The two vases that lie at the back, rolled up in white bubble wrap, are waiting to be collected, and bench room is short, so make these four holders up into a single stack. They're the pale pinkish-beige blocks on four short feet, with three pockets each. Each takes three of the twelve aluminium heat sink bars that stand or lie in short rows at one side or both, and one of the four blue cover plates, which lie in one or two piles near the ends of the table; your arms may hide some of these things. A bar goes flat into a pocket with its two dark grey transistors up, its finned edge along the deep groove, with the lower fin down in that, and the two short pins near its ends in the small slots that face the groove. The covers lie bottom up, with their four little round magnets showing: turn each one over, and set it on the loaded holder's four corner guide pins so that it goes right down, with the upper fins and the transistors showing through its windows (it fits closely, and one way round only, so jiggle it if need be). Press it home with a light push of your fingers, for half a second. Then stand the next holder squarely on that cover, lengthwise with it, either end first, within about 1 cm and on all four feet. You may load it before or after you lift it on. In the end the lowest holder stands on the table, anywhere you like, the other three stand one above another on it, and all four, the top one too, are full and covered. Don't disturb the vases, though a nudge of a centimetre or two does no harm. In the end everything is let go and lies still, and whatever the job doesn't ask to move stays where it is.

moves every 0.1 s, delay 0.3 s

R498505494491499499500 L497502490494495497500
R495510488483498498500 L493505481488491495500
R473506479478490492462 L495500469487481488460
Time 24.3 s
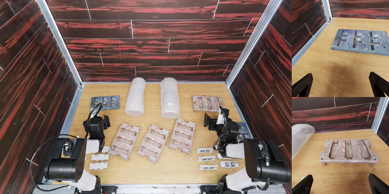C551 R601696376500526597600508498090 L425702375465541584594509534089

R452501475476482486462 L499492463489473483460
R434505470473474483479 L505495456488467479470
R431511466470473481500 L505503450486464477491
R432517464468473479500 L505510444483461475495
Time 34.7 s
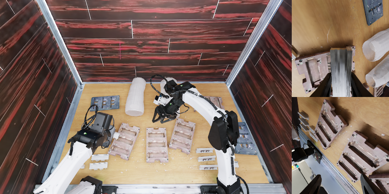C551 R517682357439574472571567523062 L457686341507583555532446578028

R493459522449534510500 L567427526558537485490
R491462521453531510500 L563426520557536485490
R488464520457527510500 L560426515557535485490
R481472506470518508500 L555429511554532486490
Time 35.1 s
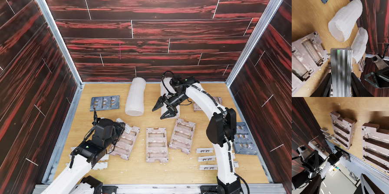C551 R516674363423556469564569465062 L474679349536554576543418537028

R476478495482511506500 L551431507552531486490
R477478485492504504500 L543446508543525489490
R478472480500500504500 L535461509534521491490
R486470486503500505500 L522463502527515493490
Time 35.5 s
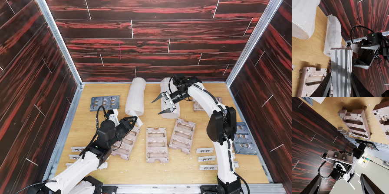C551 R514671369413540472546549426062 L490674356563522575538408495028

R494475492503500504500 L514459497523510494490
R498478497503501503500 L507452494522507494490
R499480498503500503500 L505455495520505494490
R500480498503500503500 L504460496517504495490
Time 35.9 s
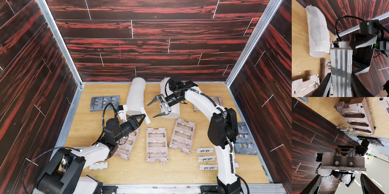C551 R508670364412538471545544423062 L499675360575509565532408476028

R500480497503500503500 L504463496516504496490
R500480497503500503500 L503467496514503496490
R500482498503500503500 L501474497511502497490
R499487499503500503500 L500483498507501498490
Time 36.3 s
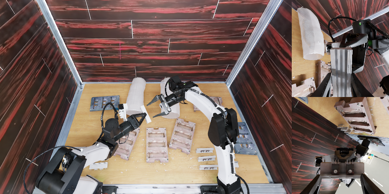C551 R507670364412538471545544422062 L500671360577502564529410468028

R499495500 L500492499503500499490
hold
R500504501 L499502501
R500505500 L499503501
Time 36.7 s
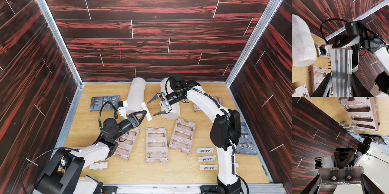C551 R508664364411536472543548424062 L501663359579493561525413458028

R500505500 L499503501
R500505500 L499503501
R500505500 L499503501
R500505499 L499503501
R500504499 L499503501
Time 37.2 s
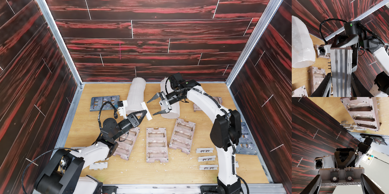C551 R507664364411536473543549424062 L501663359579492561525413457028

R500503500 L499503501
L499503501
L500503500
L500503500
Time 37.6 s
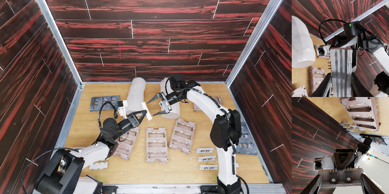C551 R507665364411536472543548424062 L501663359579492561525413457028

L500502500
L500502500
hold
hold
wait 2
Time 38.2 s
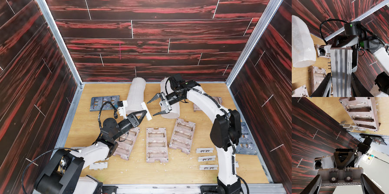C551 R507665364411536472543548424062 L501663359579493561525413458028

R496498496
R494496493
R492494492
R492494492
R493493493
R494492494
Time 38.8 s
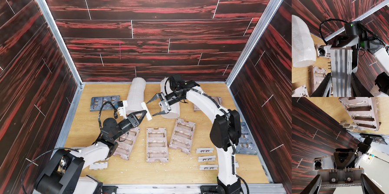C551 R506665363411536472543547423062 L501663359579493561525413458028

R494493494
R493493495503501500500
R495494496503501499500
R498494498503501499500
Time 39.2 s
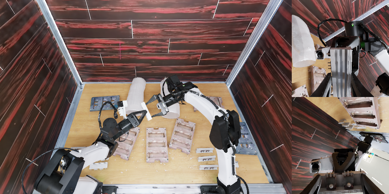C551 R503665361411535470544546423062 L501663359579493561525413458028

R499494498503501499500
R499494497504501500500
R499494497504501500500
R500494497504501500500
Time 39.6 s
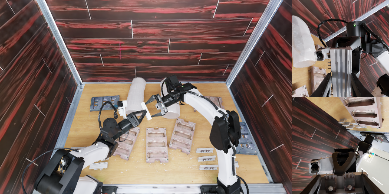C551 R502665360411535470544545422062 L501663360578493562526413458028

R500494497503500500500
R500495498
R499497498 L501502499
R499498498 L501502499
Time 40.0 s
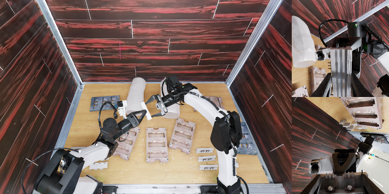C551 R502664360411536472543546423062 L501663360578493562526413458028

R500498498 L501502499
R500498498 L501502500
R499498499 L501502500
L500502500
L500503500
L500503500
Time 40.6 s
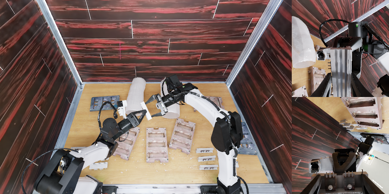C551 R502664360411537473543547423062 L501662359578492562525413457028

L501503500
L501502500
L500502500
L500502500
L500502500
L500502500
L500502500
L500502500
L501502500
L500502500
L500503500
L500503501
R499498500 L500503500
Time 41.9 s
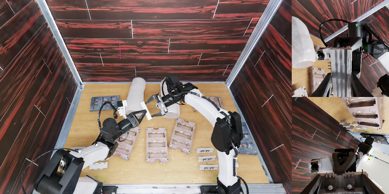C551 R502664360411537473543547423062 L501662359578492562525413457028

R499496500 L500503500
R499496500 L500503500
R499498500 L500504500
L500504500
L500504501
L500504501
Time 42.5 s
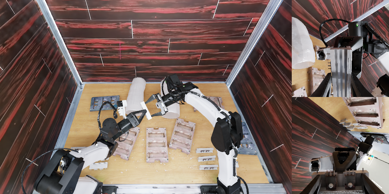C551 R502662360411537473543548424062 L501662359578491562525413457028

L501504500
L501504500
L500504500
L499504501
L500504501
L500504500
L500504500
L500504501
L500504500
L500503500
L500503500
L500503501
L500502500
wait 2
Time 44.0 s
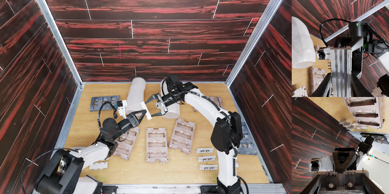C551 R502663360411537472543548423062 L501662359578492562525413457028

hold
R499499500500500500460
R499499500500500500460
R500499500500500500460
R500499500499500500460
R500499499500500500460
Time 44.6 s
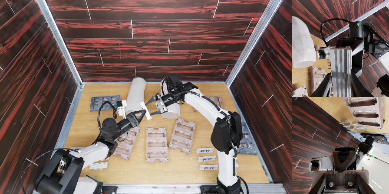C551 R502663360411537473543548424045 L500663360578492562525413458028

R500499499500500500460
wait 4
L501500501501500500514
L501500501501500500514
L501500500501500500513
R503500503 L500496500
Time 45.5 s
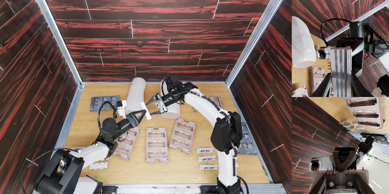C551 R502663360411537473543548424044 L500663360578492562525413458028

R503500504 L500495500
R503500504 L500495500
R503500504 L498495499
R503500504 L496495498
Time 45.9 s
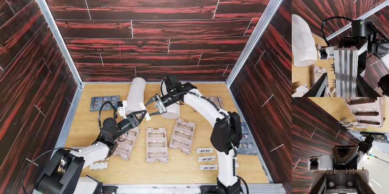C551 R501663359411536471544547423044 L500664360579494562525412459041

R503500503 L490495494
R503500503 L484495491
R510517498514499487490 L477495486
R518533494528498474490 L471495484
R523542486539496464490 L473499491492496502500
R526544480544495457490 L480498496484493504500
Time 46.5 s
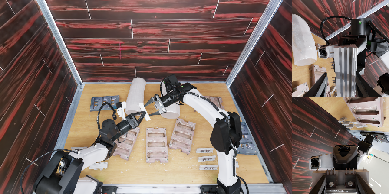C551 R500663358412537471545548424044 L499664358579494561525413458041

R527545473545495454490 L477502491478487506500
R530547477546496453490 L468510488474480507500
R533549481546498453490 L458522480470474509500
R534545487548499454490 L454530476467471509500
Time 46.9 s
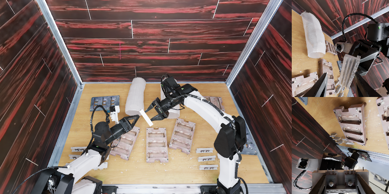C551 R503669353425564483561557445044 L490669354575505566532410471041

R531541489549500456490 L450532473465469510500
R529536489549500458490 L448531471464467510500
R526536489546499463490 L448528470465467509500
R523536488542498467490 L449526469466466509500
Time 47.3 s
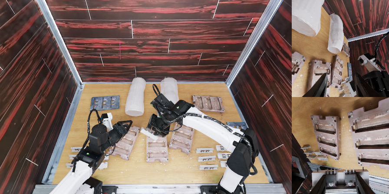C551 R507680337456589507586544475044 L480675347558532575544410505041

R521533496532500476490 L450525470466466509500
R518527503525502484490 L451524470467467509500
R516524512518504490490 L452524472467467509500
R517523515514506492490 L453524473468467509500
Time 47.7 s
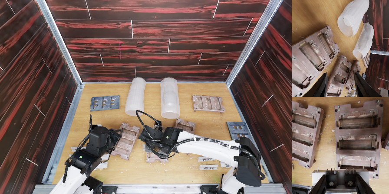C551 R510693324482592534598519500044 L466686337531565570546426549041

R517521514512505492490 L454523476470467509500
R517520512510505491490 L456522479471468509500
R517517512510505491490 L460522483475470508500
R516513512510504491490 L463521488478472508500
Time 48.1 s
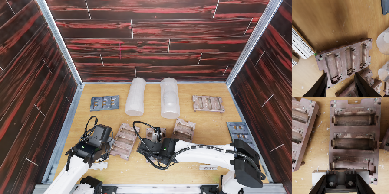C551 R512699322486590542599514503044 L453697328504590544534458584041

R516512511510504491490 L474518495487480506500
R516511511509504491490 L482514500494486504500
R516511511509504491490 L490509502499491503500
R517511511509504491490 L492509501501494502500
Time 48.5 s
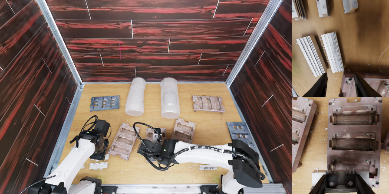C551 R512701322486589543599514503044 L442708321487599509511492599041

R515509510509504492490 L494504503502495502500
R511503510508504494490 L495499505504495502500
R506497510507503497490 L496496507504496502500
R504495508506502498490 L496495506504496502500
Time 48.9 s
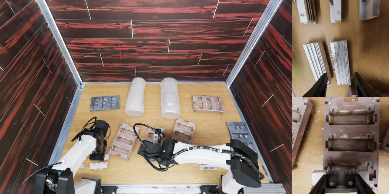C551 R514704323490589544599510502044 L439713319485599501505500600041

R503496506504501499490 L496495506504496502500
R502497503 L496495506504496502500
R501499501 L497496505504497501500
L498496505503498501500
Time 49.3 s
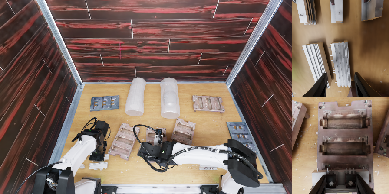C551 R516704325494587549600507501044 L439713320484599501505500600041

L499496504503499500500
L499497503
L500497503
L500498502
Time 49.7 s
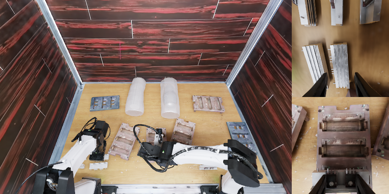C551 R516704325495586551600506500044 L438713320483598502502498600041

L501499502
hold
hold
hold
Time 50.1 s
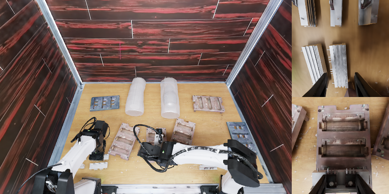C551 R516704325495586551600506500044 L438712321483598504501497600041

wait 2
R499502497 L500506498
R499504495499501501490 L500510497
R498506494 L500513496
R497505494 L500513493
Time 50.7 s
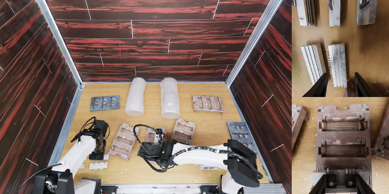C551 R516704325495586551600506500044 L438712321483598504501496600041

R498503496 L500513493
R499503498 L500514494
R499503498 L500515494
R499503498 L500515494
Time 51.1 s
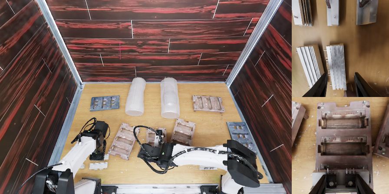C551 R516705324494586550600506500044 L438714322483598506501494600041

R499502498 L500515494
R499502498 L500512494
R499502499 L500510494
R500502499 L500507494
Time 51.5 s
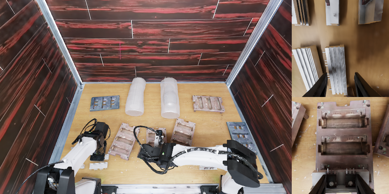C551 R516705324494586550600507500044 L438716322483598506501494600041

R500502499 L500507493
R500502500 L499507493
R500502500 L499507493
L500506493
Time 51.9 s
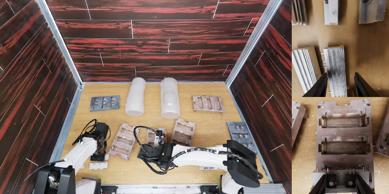C551 R516705324494586550600507499044 L438718322483598506501494600041

L500503496
hold
hold
hold
R500503500
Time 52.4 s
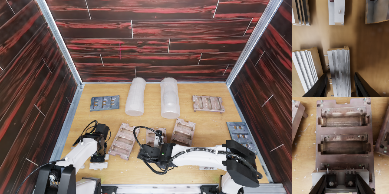C551 R516706324494586550600507499044 L438719320483598504501496600041

R499506500500501500490
R499506500
R500506500
R501505500
R503503499
R504502497
R505501496
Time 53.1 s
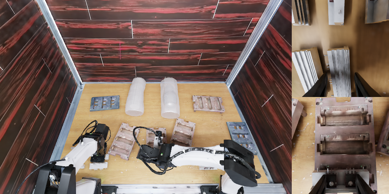C551 R515707324495587550600507499044 L438719320483598504502496600041

R505499496
R504499497
R504499497
R504498497
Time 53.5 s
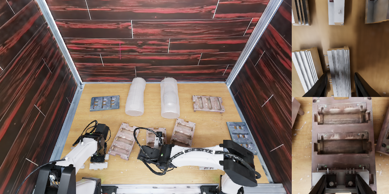C551 R516708323495587550600506498044 L438719320483598504502496600041

R504498497
R504498497
R504498497
R504498498
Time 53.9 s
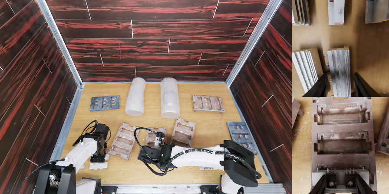C551 R516708323495587550600507498044 L438719320483598504502496600041

R503498499
R502498500
R501498500
R500498500
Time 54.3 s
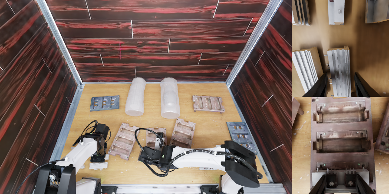C551 R517708322494586550600507498044 L438719320483598504502496600041

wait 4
R500502501
R500505501
R501507501
R501510500
R501512500
R500512500
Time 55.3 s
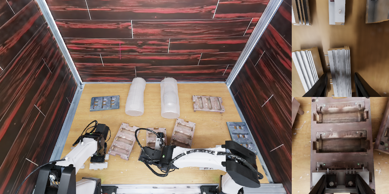C551 R517708322494586550600507498044 L438719320483598504502496600041

R500510500
R500509500
R500509500
R500509500
